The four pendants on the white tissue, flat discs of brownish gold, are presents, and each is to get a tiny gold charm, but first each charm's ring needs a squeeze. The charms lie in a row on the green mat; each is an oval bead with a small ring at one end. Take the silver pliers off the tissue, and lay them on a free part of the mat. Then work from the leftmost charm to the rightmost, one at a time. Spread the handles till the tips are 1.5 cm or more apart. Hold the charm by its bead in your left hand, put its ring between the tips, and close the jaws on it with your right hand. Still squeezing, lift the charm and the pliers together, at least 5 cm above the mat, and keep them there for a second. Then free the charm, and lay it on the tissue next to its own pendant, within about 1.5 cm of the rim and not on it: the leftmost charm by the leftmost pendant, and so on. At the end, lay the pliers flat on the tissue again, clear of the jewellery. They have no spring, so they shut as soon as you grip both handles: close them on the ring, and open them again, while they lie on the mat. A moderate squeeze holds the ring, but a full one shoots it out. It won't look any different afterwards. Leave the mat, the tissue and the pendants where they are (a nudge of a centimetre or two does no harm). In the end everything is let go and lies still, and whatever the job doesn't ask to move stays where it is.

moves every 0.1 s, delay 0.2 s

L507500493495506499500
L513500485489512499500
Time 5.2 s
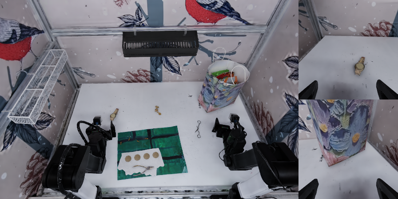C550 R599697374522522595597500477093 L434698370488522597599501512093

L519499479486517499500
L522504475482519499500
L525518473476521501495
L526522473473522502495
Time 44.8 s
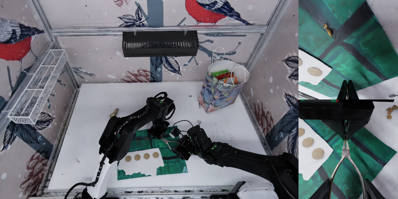C550 R529707343447573543563500578055 L512708355510599490558502582004

R496490503502500503500 L498479504504500500500
R497492503502500502500 L499481503503500500500
R498496501 L500486502
L501491500
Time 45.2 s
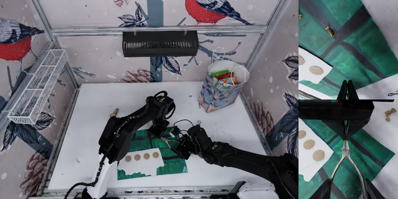C550 R529704344445571544563500578055 L511705356509599492558501582004

R500503499 L502496499
R501504499 L503498499
R501504499 L503499499
R501504499 L503499499
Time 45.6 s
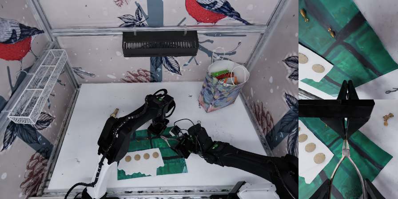C550 R528704344445570545562500578055 L511703356508599494558500582004

R501504499 L503500499
R501504499 L503500499
R501504499 L502500499
R501504499 L502500500
R501503499 L502500500
R501503499 L502500499
R501503499 L502500499
R501503499
R501502499
hold
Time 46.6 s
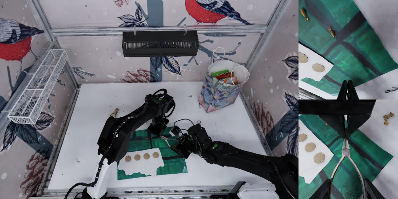C550 R528704344445571544562500578055 L511703356509599493557501582004

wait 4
R500503500 L500503501
R500505500 L500506501
R500511500 L500511501
R500515500 L499517501
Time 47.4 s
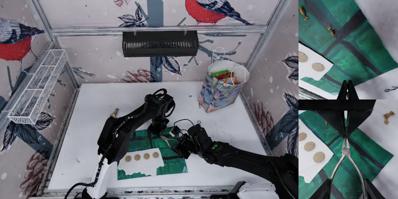C550 R529705344445571544563500578055 L511703356510599493557500582004

R499519500 L498524500
R499520500 L498528501
R498513500 L497522501
R498511501 L497522502
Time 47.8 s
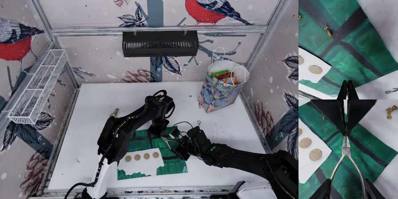C550 R529711344446572544563500578055 L512707356511599493557499582004

R498510501 L496522502
R498511501 L496524501501500503500
R498510501 L496524501501500503500
R498508501 L496523502501499503500
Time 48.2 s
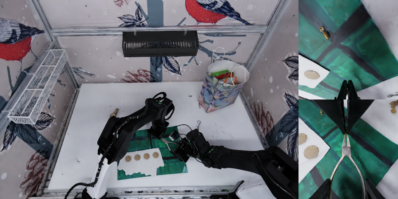C550 R529716344446572544563500578055 L512711356512599493558498582004

R498507501 L496522502501499503500
R498505501 L495520501500499504500
R498504501 L495520501500499504500
R499504501 L494521500499499504500
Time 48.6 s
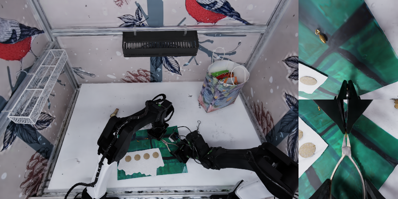C550 R529719344446572544563500578055 L512713356513599494558498582004

R499504500 L494521500499499504500
R499503500 L494520500499499505500
L495519499499500505500
L495519499499499505500
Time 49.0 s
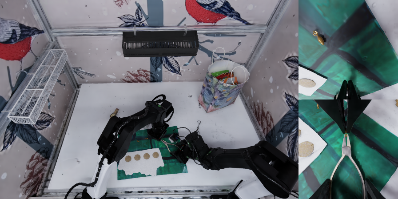C550 R529720344446571545563500578055 L512714356513599494558497582004

L494519500499499505500
L494519500499499505500
L494518500499499505500
L495517499499500504500
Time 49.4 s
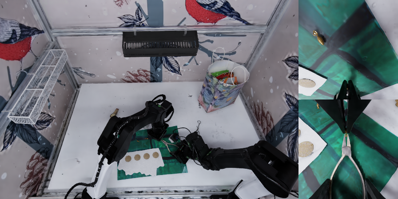C550 R529720344446571545563500578055 L512714356513599494557497582004

L496513498499500503500
L496508498
L498503499
L498500499
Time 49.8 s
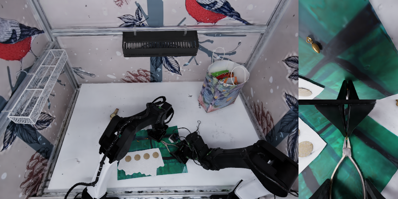C550 R529720344446571545563500578055 L512718357512599494557498582004

L497500499
L497500499
L498500498
L498500499
L498500499
L498500499
L498500499
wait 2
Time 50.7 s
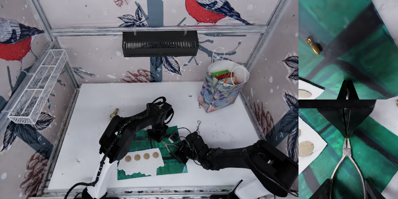C550 R529720344445571544563500578055 L512718356511599494557499582004

hold
R500499501500500501506
R500499501500500500506
hold
R501500502
R502500503
